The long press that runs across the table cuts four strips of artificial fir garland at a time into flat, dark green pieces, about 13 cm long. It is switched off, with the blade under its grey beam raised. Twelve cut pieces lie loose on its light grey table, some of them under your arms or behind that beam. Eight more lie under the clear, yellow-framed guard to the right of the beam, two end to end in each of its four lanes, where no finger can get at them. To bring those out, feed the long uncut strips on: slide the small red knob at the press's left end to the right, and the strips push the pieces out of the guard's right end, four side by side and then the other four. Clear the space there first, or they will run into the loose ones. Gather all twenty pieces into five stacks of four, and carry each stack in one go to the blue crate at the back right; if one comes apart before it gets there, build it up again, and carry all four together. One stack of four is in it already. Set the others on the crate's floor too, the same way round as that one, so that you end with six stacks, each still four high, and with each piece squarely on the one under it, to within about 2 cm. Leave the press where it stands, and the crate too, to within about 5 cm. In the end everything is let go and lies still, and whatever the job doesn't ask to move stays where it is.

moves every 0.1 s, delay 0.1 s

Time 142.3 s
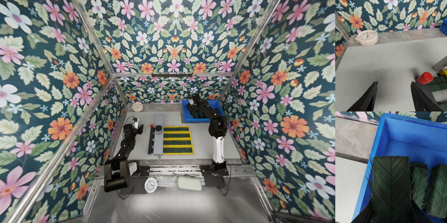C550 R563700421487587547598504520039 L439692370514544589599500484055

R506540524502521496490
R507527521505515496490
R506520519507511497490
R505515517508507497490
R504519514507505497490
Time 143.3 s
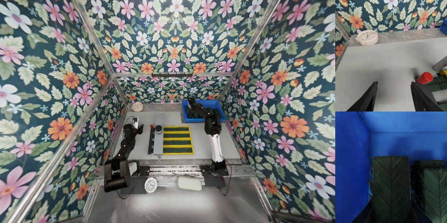C550 R564716425496588548600503503039 L439692370514544589599500484055

R504518507503503496490
R504516507503503496490
R504515507503503496490
R504514506503502496490
R504515506503502496490
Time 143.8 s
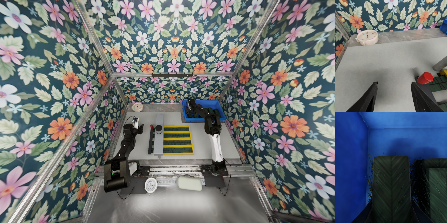C550 R564719425495587548600504503039 L439692370514544589599500484055

R504514506503502495490
R504513506503502495490
R504512506503502495514
R504512506502502496510
R504512505502502496507
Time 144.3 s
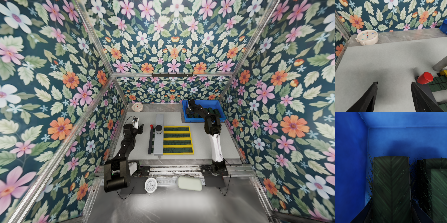C550 R564719426496587549600504503049 L439692370514544589599500484055

R504513505502502496500
R504512505502502496500
R504512503501502496500
R503509501500501497500
R502504501
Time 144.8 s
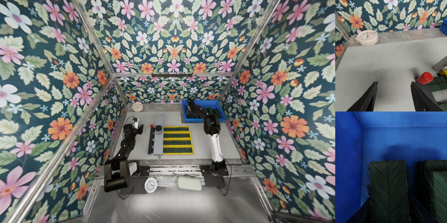C550 R564722427499587550600501501048 L439692370514544589599500484055

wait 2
R501483501
R501466501
R501446501
R500430501
R502423496
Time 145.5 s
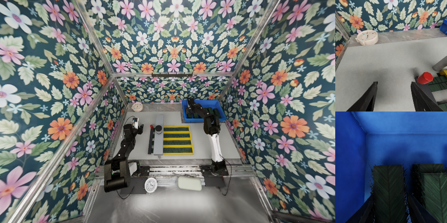C550 R564712429500586551600500501048 L439692370514544589599500484055

R505424489
R513431476497500499532
R520439466496500499532
R525451459495500499517
R527447460
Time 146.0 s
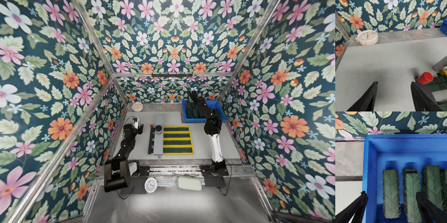C550 R566692425500587550600499501079 L439692370514544589599500484055

R528444463502500501500
R526445466504499501500
R521450468504498501500
R518455472503498502500
R512465479502498502500
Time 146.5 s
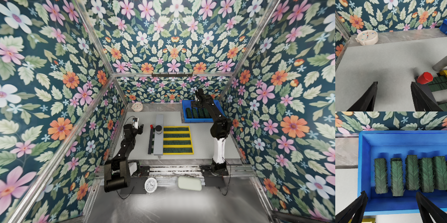C550 R575678414502586551600498500079 L439692370514544589599500484055

R508475485
R504481488
R502483489
R502482490
R502482491
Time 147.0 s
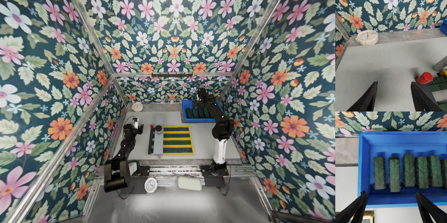C550 R576677412502587550600498500079 L439692370514544589599500484055

R502482492502499502500
R502484494
R501491497
hold
R500504501
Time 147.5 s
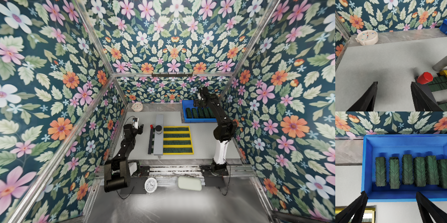C550 R577671410499585552600500501079 L439692370514544589599500484055

R500504502
R500504502
R500504502
R500504502
R500504502
R500504502
R500504502
R500503502
R500503502
R500503502
R500503502
R500502502
hold
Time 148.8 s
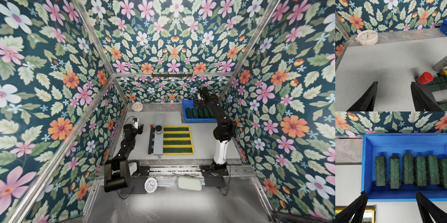C550 R577672410499586551600500501079 L439692370514544589599500484055

hold
R500498501
R500498501
R500498501
R500498501
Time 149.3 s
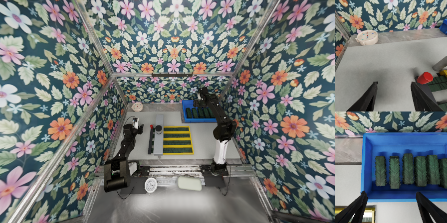C550 R577673410499586551600500501079 L439692370514544589599500484055

done
